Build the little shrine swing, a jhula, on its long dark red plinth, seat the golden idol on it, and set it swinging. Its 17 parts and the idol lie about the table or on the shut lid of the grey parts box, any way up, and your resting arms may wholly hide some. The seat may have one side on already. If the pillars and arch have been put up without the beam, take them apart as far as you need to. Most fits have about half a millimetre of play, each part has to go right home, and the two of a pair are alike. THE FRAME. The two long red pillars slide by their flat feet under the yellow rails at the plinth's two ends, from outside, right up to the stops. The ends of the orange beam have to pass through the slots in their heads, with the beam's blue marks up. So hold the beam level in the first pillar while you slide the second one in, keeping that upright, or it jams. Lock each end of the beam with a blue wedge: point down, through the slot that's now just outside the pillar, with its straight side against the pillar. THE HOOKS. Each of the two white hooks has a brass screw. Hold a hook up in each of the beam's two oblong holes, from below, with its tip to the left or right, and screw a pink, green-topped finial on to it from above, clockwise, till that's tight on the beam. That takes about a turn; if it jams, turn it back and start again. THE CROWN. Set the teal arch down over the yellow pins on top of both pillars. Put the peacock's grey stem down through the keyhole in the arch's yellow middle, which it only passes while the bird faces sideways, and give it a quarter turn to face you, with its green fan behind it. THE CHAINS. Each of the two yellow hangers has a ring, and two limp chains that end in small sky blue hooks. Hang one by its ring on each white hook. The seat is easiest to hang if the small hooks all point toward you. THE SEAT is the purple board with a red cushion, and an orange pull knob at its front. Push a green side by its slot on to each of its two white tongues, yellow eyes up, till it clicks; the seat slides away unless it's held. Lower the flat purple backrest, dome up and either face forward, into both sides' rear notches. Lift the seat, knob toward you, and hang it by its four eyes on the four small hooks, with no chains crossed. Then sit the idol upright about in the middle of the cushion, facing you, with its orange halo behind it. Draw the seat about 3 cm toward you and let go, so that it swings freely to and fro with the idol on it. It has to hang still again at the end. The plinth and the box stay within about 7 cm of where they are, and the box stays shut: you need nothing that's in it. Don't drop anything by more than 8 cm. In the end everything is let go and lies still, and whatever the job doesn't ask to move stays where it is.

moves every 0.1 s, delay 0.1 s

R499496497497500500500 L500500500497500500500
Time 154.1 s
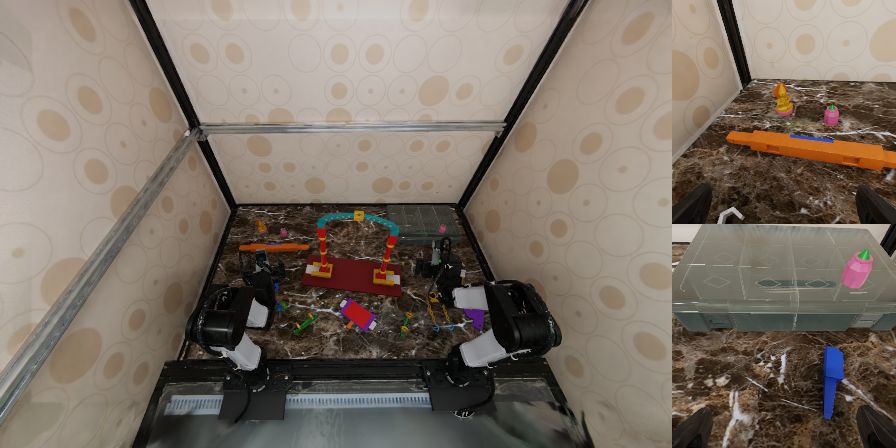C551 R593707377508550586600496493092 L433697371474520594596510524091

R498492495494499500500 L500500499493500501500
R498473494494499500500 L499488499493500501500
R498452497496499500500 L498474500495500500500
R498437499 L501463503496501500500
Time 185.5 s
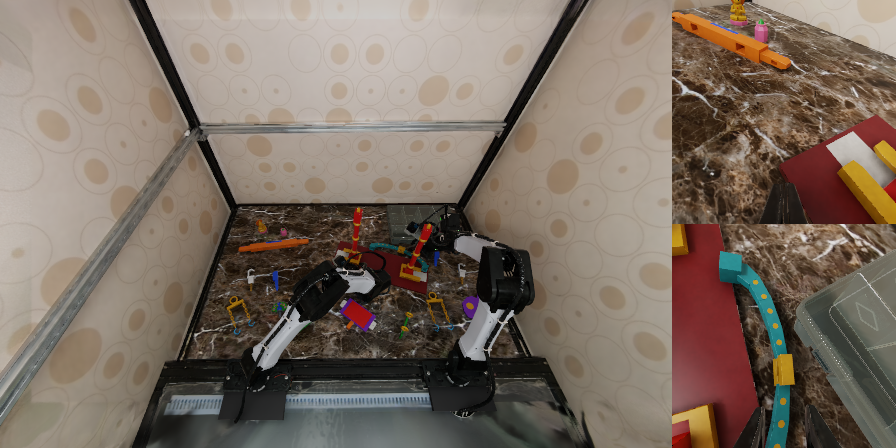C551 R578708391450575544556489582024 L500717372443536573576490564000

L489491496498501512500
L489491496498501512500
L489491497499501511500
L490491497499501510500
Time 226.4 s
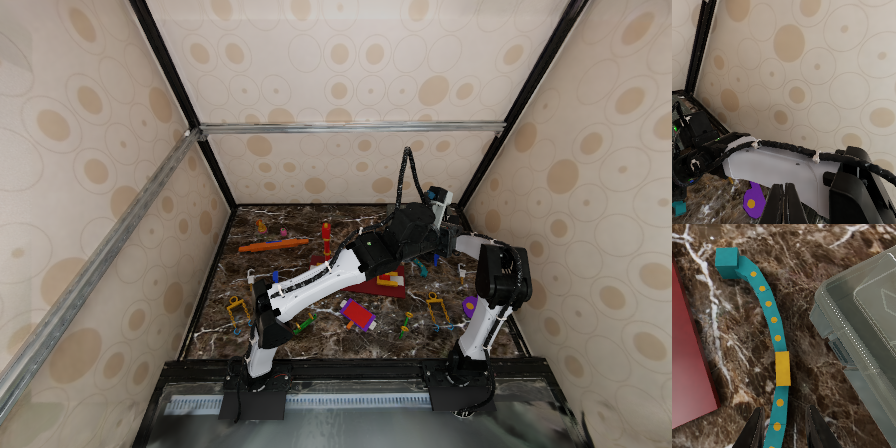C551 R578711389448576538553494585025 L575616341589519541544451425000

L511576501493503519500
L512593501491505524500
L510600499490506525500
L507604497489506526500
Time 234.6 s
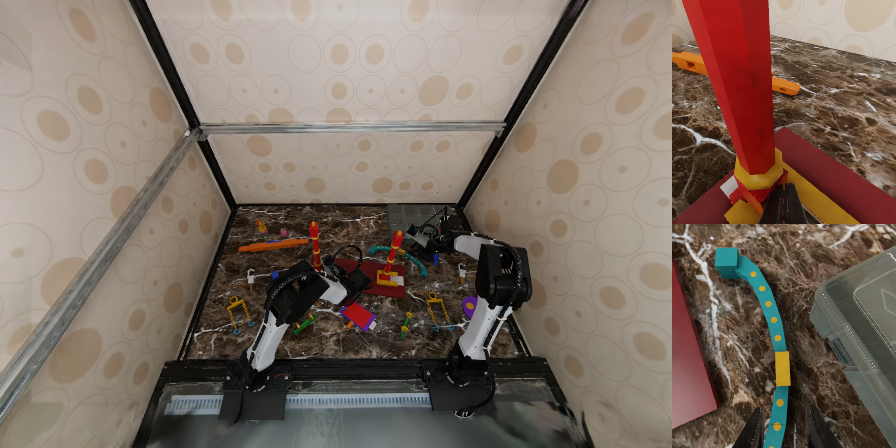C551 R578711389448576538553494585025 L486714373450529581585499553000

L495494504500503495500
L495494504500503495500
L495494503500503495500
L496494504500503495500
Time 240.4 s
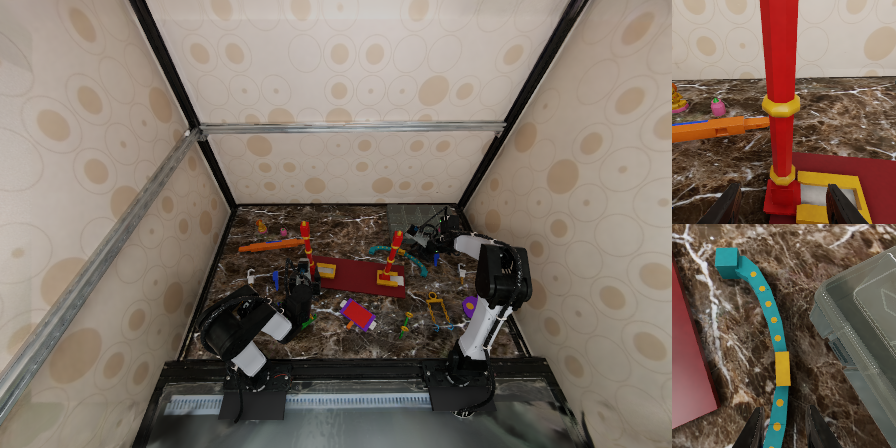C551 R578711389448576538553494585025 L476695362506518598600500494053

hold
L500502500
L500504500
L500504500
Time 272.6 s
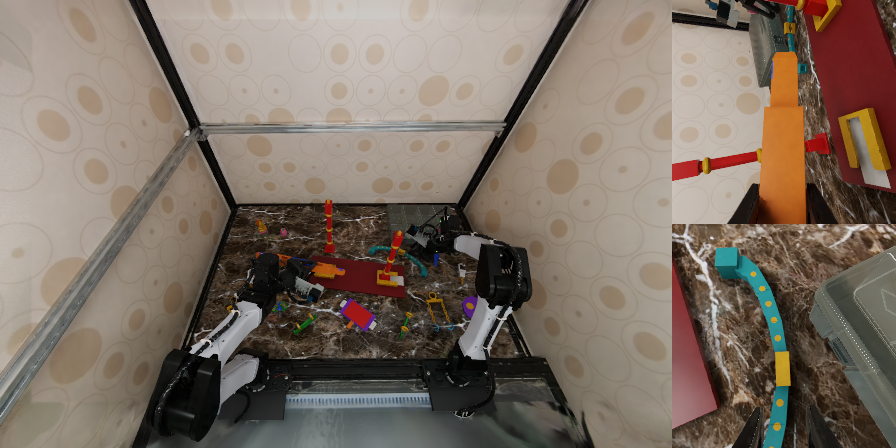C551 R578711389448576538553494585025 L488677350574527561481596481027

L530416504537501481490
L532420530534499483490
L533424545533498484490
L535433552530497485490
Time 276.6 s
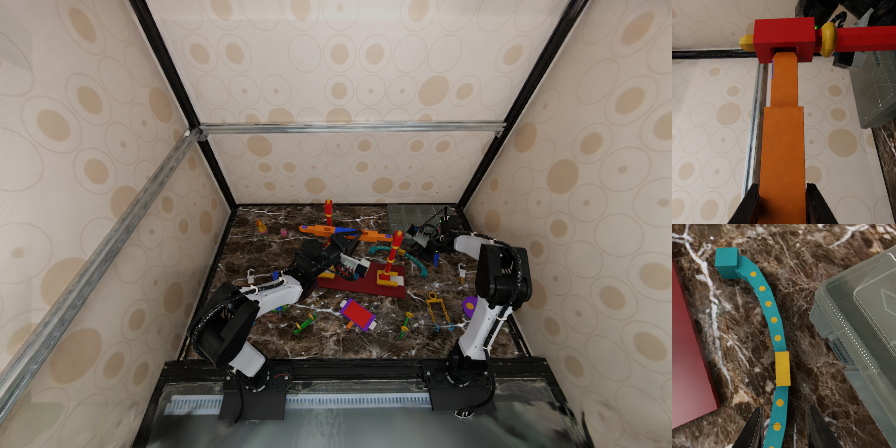C551 R578711389448576538553494585025 L520655368579496561501600506026

L499499499
L499499499
L498499498
L498497498
L498497499
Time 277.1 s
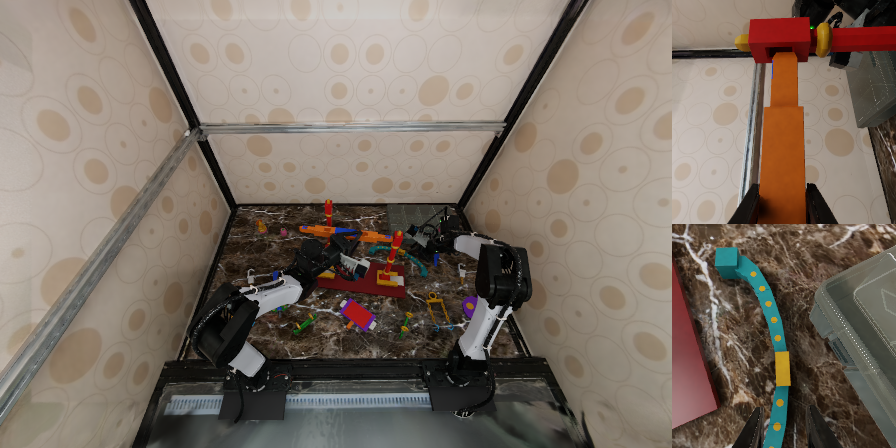C551 R578711389448576538553494585025 L520656367579497561500600505026

L499498499
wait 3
L501501500
L502500500
L504500500
L506501499
L509501499
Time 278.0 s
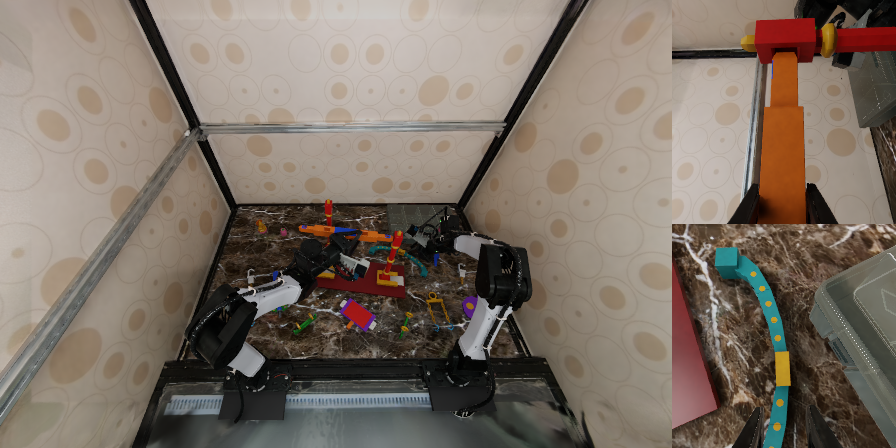C551 R578711389448576538553494585025 L521655367579497561500600505026

L510501499
L511502501
L511504501500500500490
L512504501
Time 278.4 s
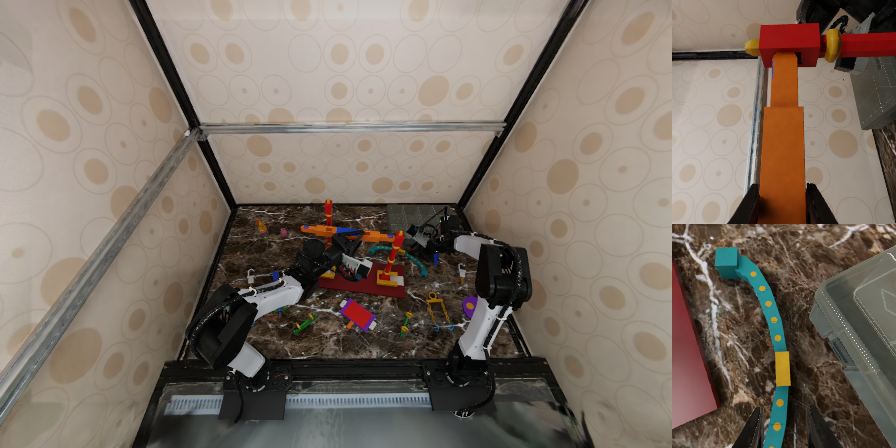C551 R578711389448576538553494585025 L522655367579497562500600505026

L511503500
L509503500
L507503500
L506502501
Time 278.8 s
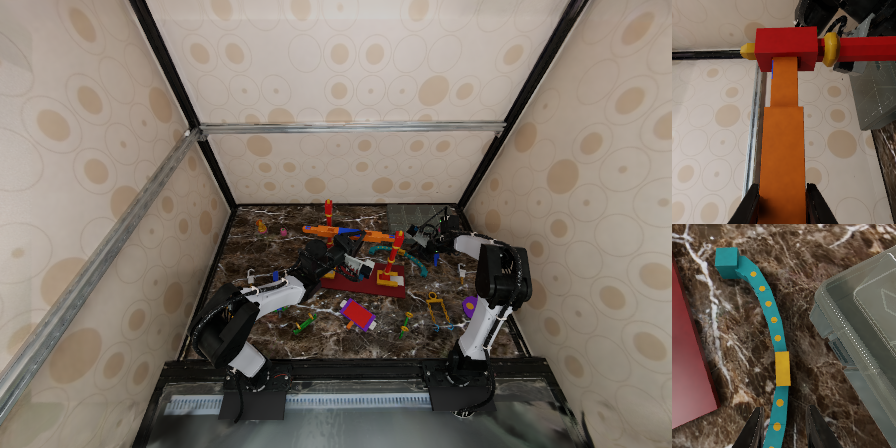C551 R578711389448576538553494585025 L523655367578497562500600505026

L506502501
L506502501
L505502500
L502501500
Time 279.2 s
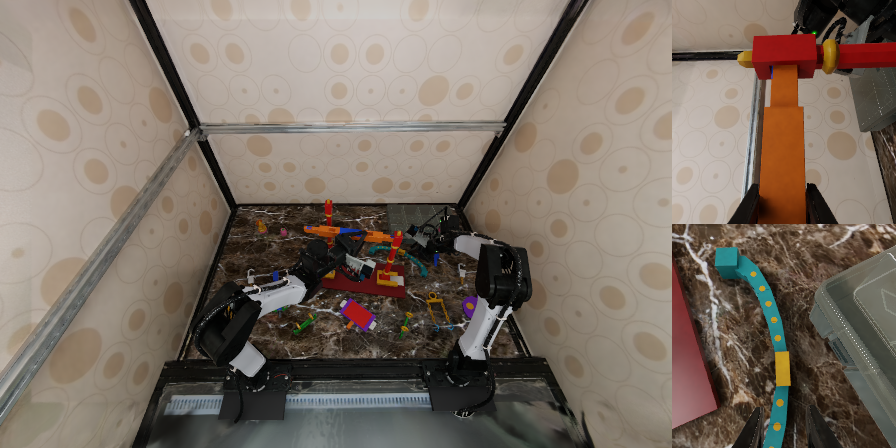C551 R578711389448576538553494585025 L525655367579497561500600505026

hold
hold
hold
L502501499499501500490
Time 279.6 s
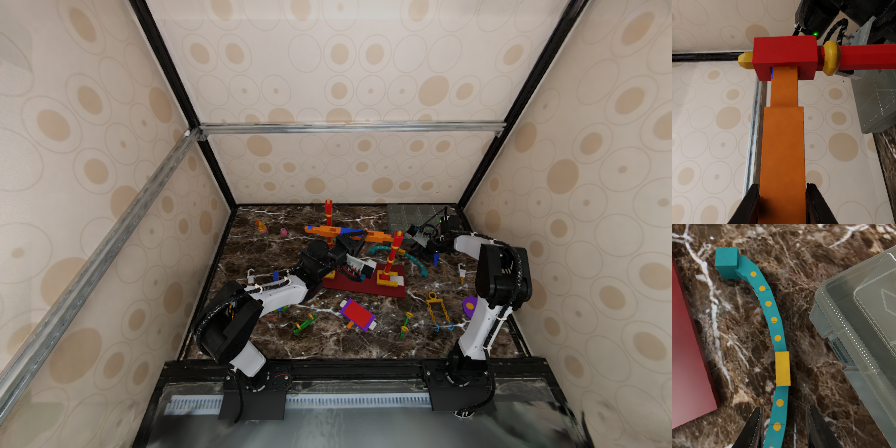C551 R578711389448576538553494585025 L525655367579496561500600506026

L504501499
L507501498
L509500498
L507500499
L507501500
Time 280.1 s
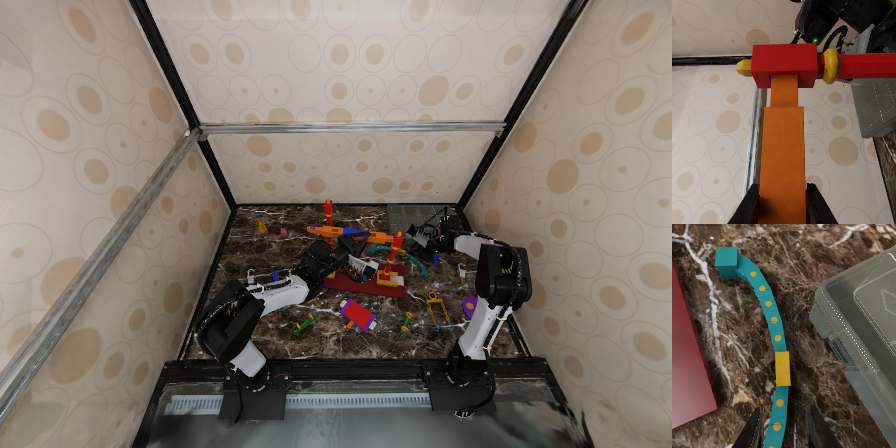C551 R578711389448576538553494585025 L527655366580496560501600506026

L507501500
L507501500
L508501500
L508501500
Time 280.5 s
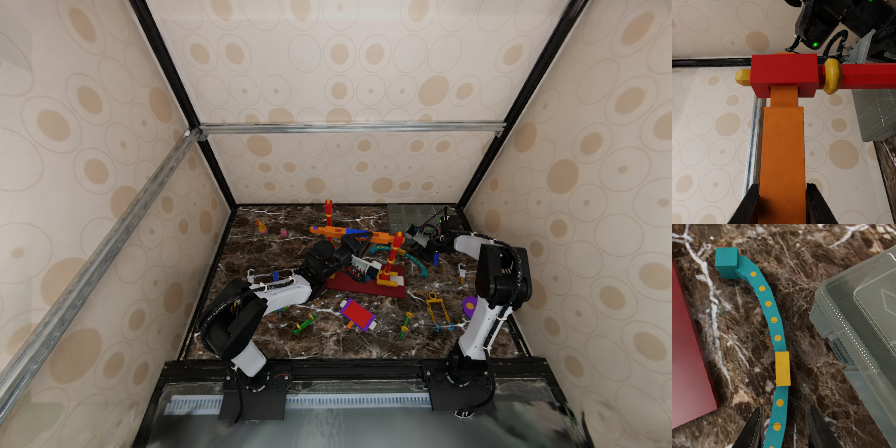C551 R578711389448576538553494585025 L530655366580496560501600506026

L508501500
L508501499
L508501499
L507500499
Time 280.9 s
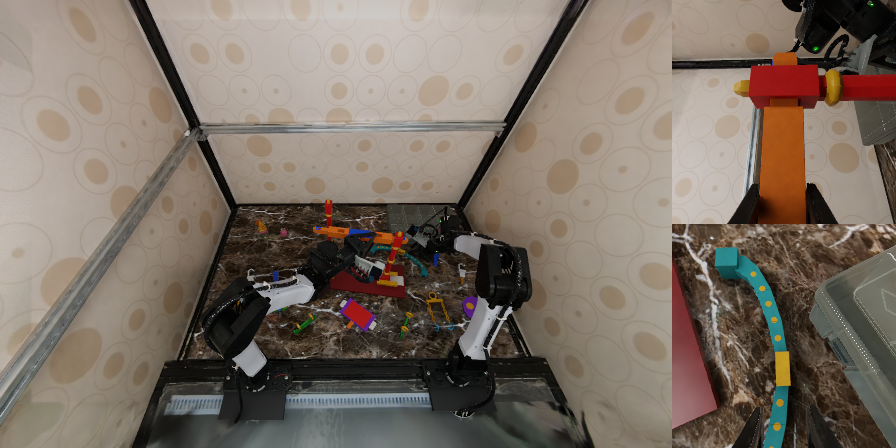C551 R578711389448576538553494585025 L532655365580496560501600506026

L505501500500500501490
L504501500
L503501500
L502501500
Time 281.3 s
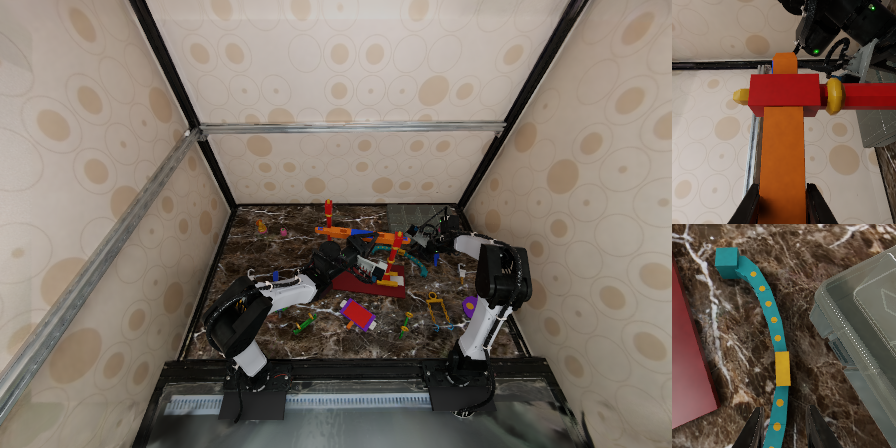C551 R578711389448576538553494585025 L533655365580496560501600506026

hold
hold
L500506499499500500490
L499512497497501499490
L498512497497501498490
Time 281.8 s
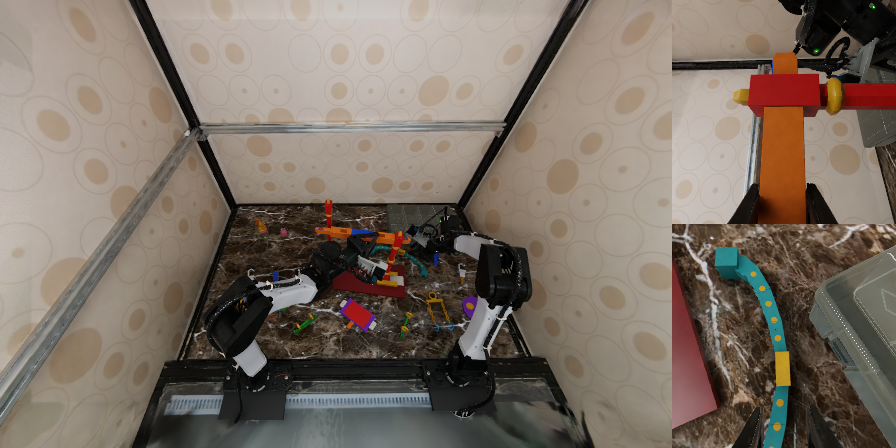C551 R578711389448576538553494585025 L533655365580496560501600506026

L498512497497501497490
L497513497497501497490
L497514496496501497490
L497514496496501499518
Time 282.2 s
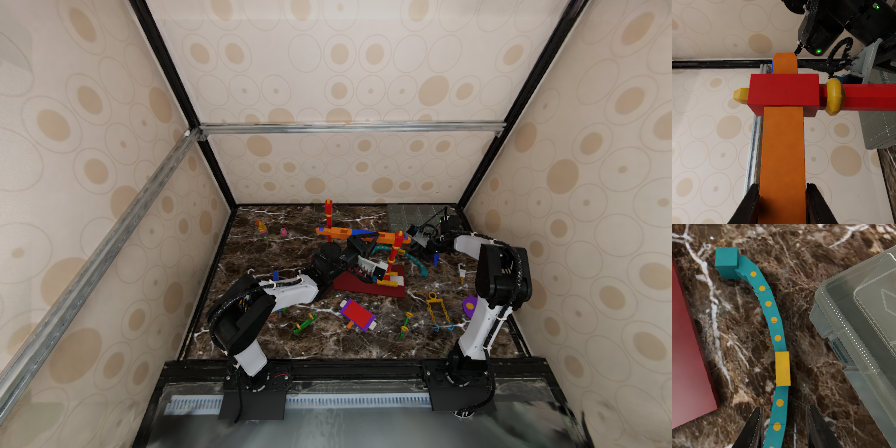C551 R578711389448576538553494585025 L534656366580493560503600507026

L497514496496501499518
L498508498497501500513
L499505499497501500500
L495507496497501501500
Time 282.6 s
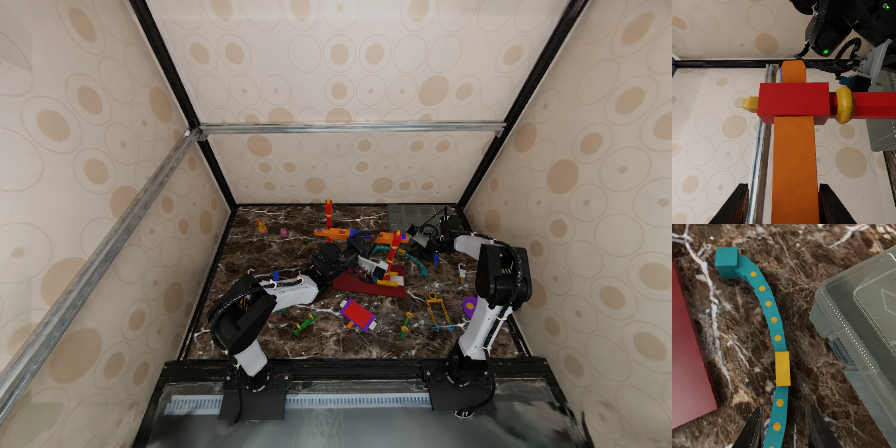C551 R578711389448576538553494585025 L534654365580491560505600508043

L490508492497502501500
L484510487497502501500
L478511483497502501500
L470512477496501502500
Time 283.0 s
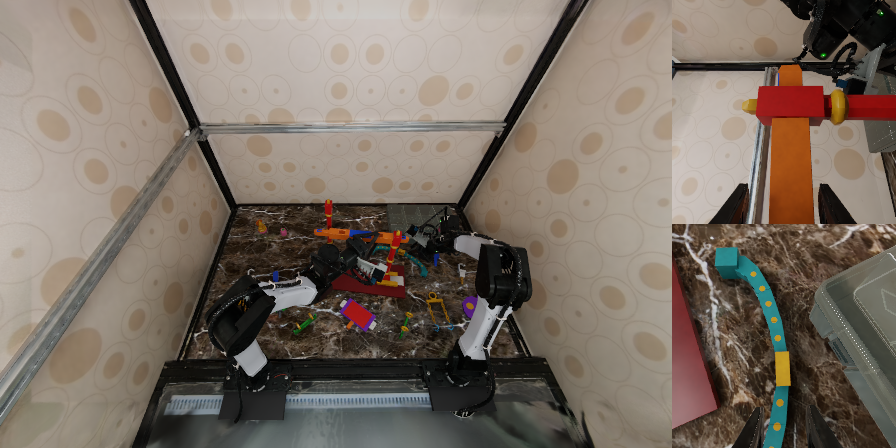C551 R578711389448576538553494585025 L532656362581492558505600507043

L465512475496500502500
L458515468494498503506
L456520463492497505506
L455523456491497506514
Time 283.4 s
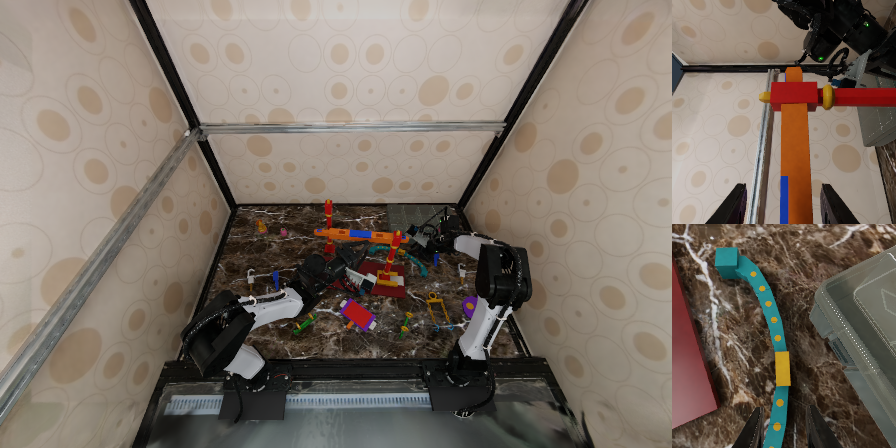C551 R578711389448576538553494585025 L520654350581491558505600508051

L456525452491497506511
L458529457489496503510
L460533462487495500505
L466538490479491491500
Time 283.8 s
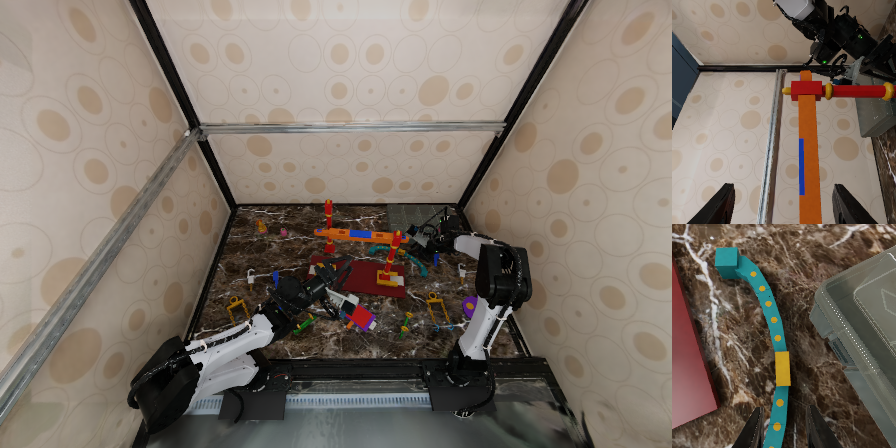C551 R578711389448576538553494585025 L508651336580488558509599509063

L472541513472487484500
L478548534464484478500
L478550543460481473500
L472546544461479468500
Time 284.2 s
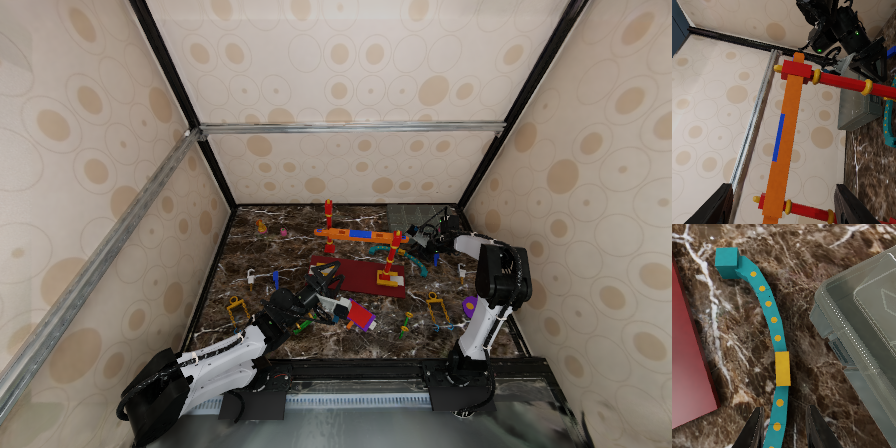C551 R578711389448576538553494585025 L503665343570496572527594479063

L468542541463477464500
L464539537467476460500
L462542534469476459500
L457543530471475458500
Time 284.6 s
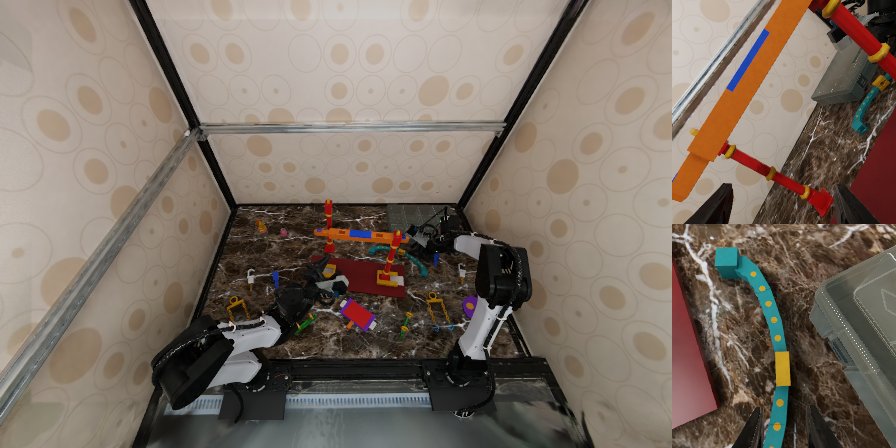C551 R578711389448576538553494585025 L498676354554503584557573461063

L454541526474474457500
L452540521477473455500
L450542517479472456500
L453543516482473459500
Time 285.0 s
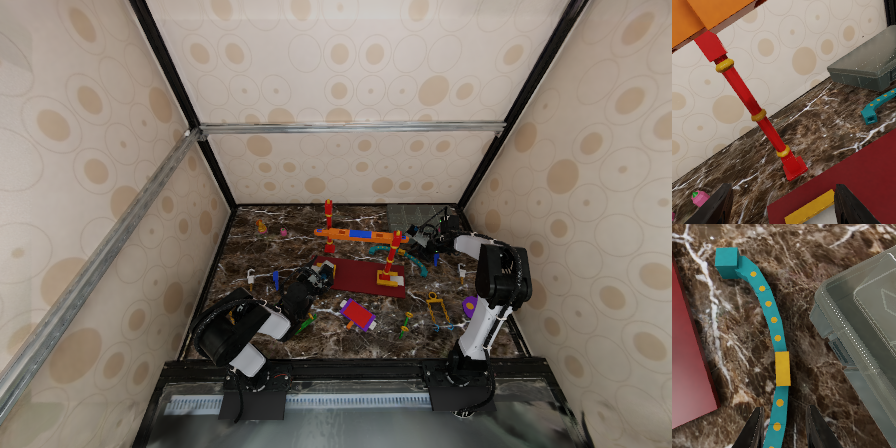C551 R578711389448576538553494585025 L486691363531510594589531467063

L457540516484474461500
L476539523486479474500
L495535532487485485500
L515523545491491493500
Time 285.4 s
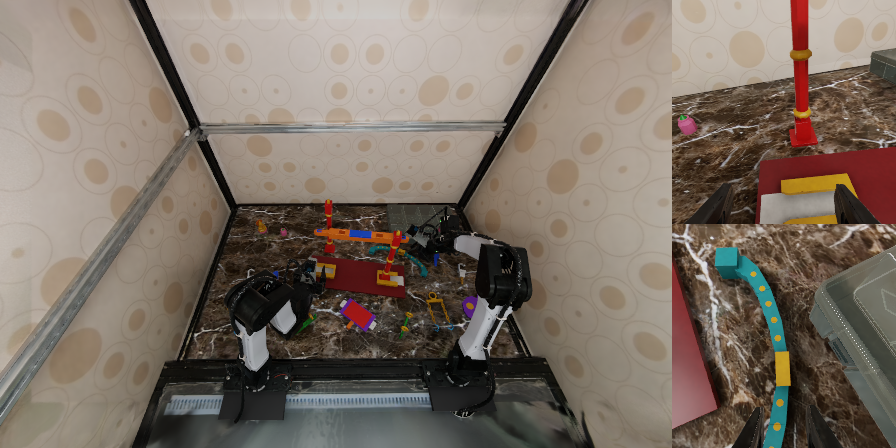C551 R578711389448576538553494585025 L484700373518515597598503481063

L522522550491494500500
L519519544492496502500
L515517536493496503500
L503518518493496503500
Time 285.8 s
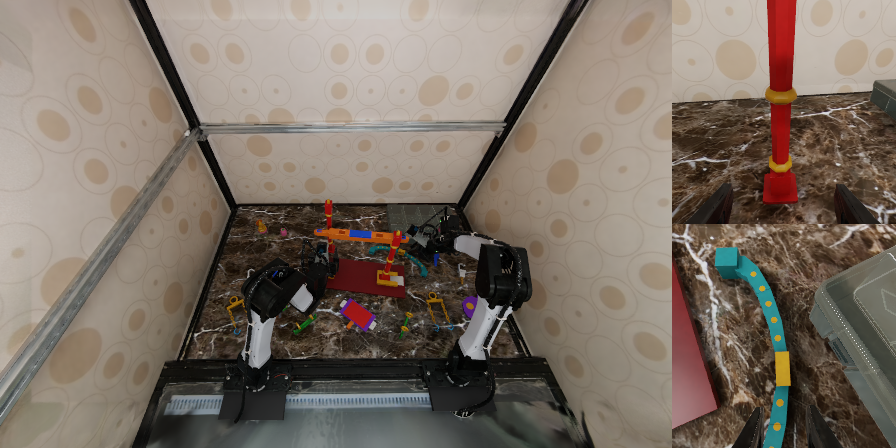C551 R578711389448576538553494585025 L495697389517512598598498483063

L495518508494497503500
L489521499493497504500
L489521498493497504500
L489521498493497504500
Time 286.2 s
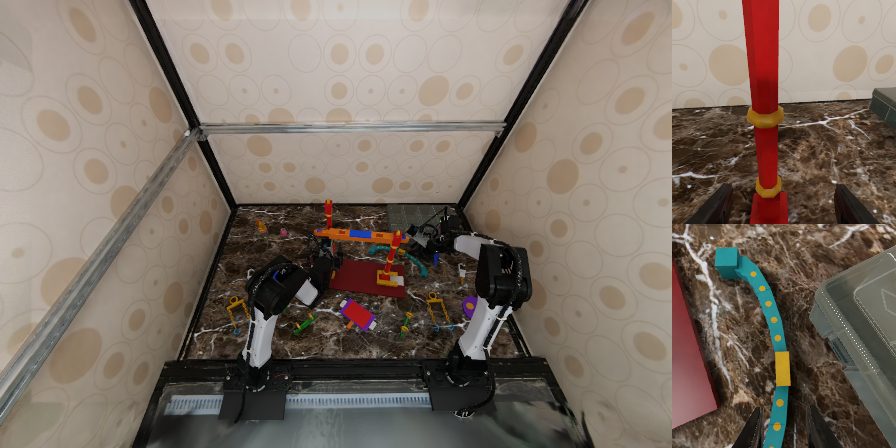C551 R578711389448576538553494585025 L496697390517512598599498483063

L489521498493497504500
L489520498494497504500
L489520498494497504500
L489518498494497503500
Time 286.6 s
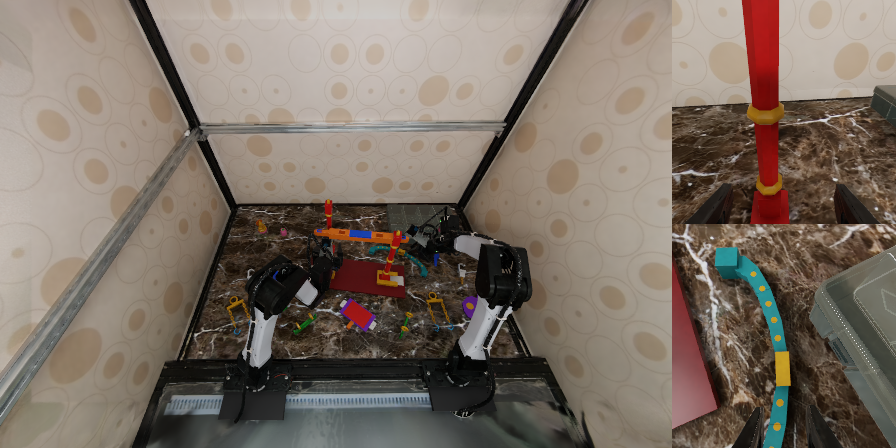C551 R578711389448576538553494585025 L496699390517513598599499483063

L490514498495498502500
L493510498497498502500
L496506497
L499502498
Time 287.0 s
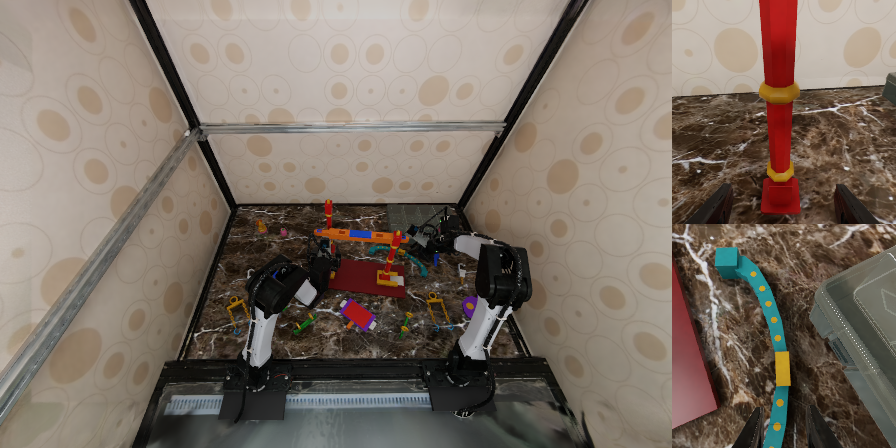C551 R578711389448576538553494585025 L493702390514517598599500486063

hold
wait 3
L503502504500502500500
L505505508499503501500
L506506518499503501500
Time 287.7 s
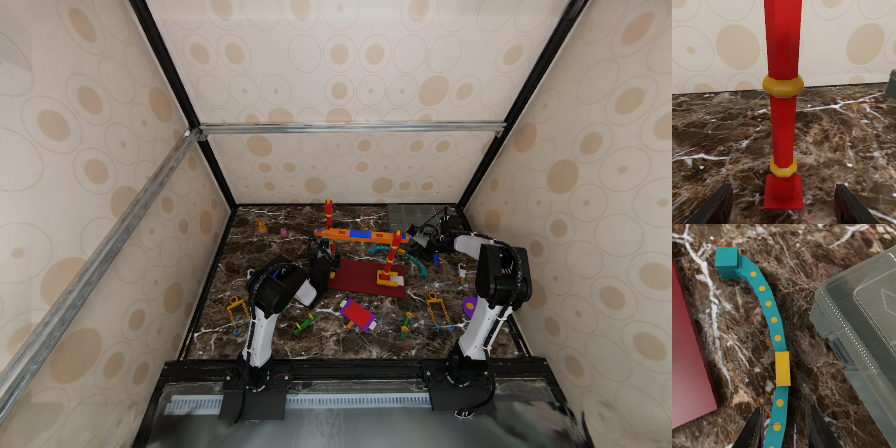C551 R578711389448576538553494585025 L493705390513520597599501486063

L507504525
L507498524
L507497521
L506497518
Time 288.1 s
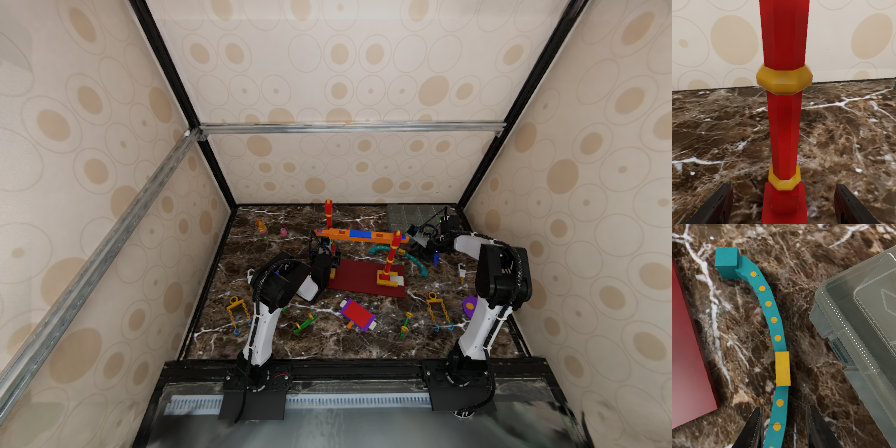C551 R578711389448576538553494585025 L493706395513520597599501486063

L506497518
L505496517
L505496515
L506496515
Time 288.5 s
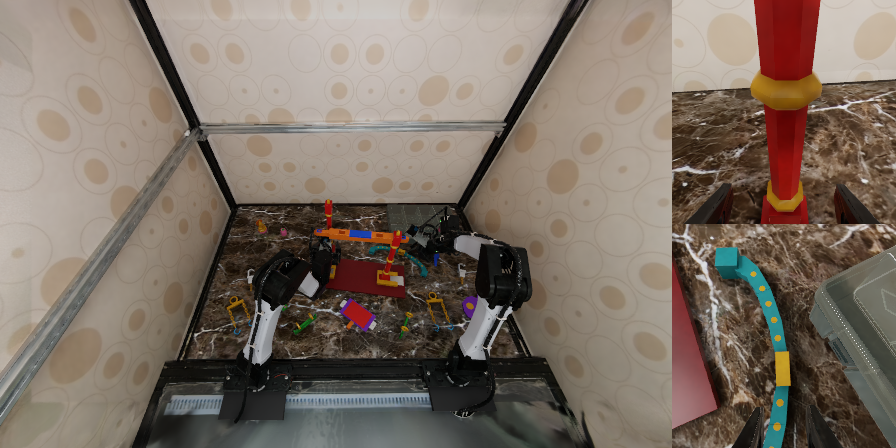C551 R578711389448576538553494585025 L494707399513520597599501486063

L505495512502502501500
L505495511
L504494509
L504494508
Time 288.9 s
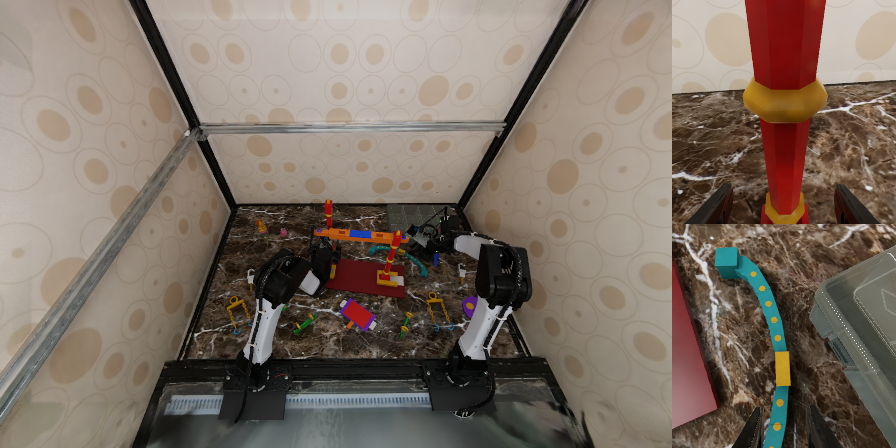C551 R578711389448576538553494585025 L494707401513520597599501486063

L504493507
L502492507503500499460
L501491507503499498460
L501491507503500498463
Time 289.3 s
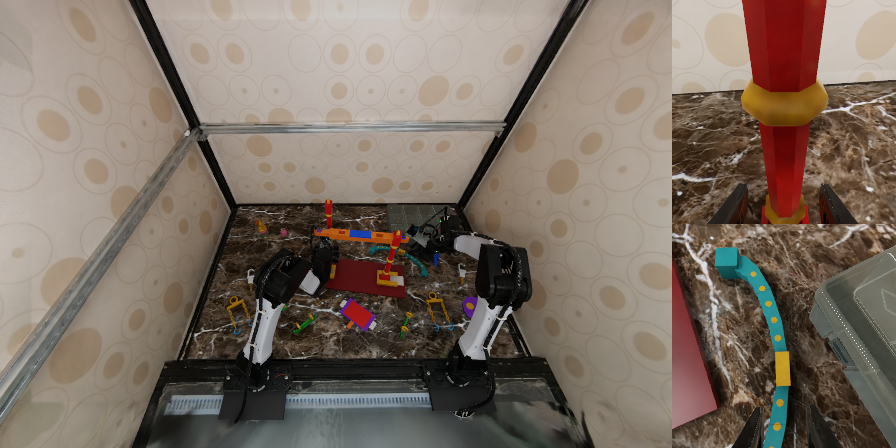C551 R578711389448576538553494585025 L494707401513520597599501486024

L502490507503500498483
L502490507503500499490
L502490507503500499490
L501490507503500499490
L501491506503500498490
